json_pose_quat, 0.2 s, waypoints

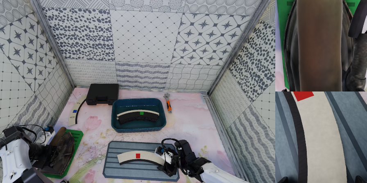R 186 -127 20, 24 60 -77, 93 -37 0, 78. L 166 453 109, 23 -2 -97, -5 -100 1, 74. Camera -55 14 820, 69 1 -72, 4 -100 2
{"right": {"position": [0.186, -0.127, 0.020], "rotation": [0.193, -0.778, -0.527, -0.283], "gripper": 0.078}, "left": {"position": [0.166, 0.453, 0.109], "rotation": [0.009, 0.993, -0.026, 0.116], "gripper": 0.074}}

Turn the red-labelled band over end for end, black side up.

{"right": {"position": [0.186, -0.129, 0.015], "rotation": [0.190, -0.786, -0.518, -0.280]}}
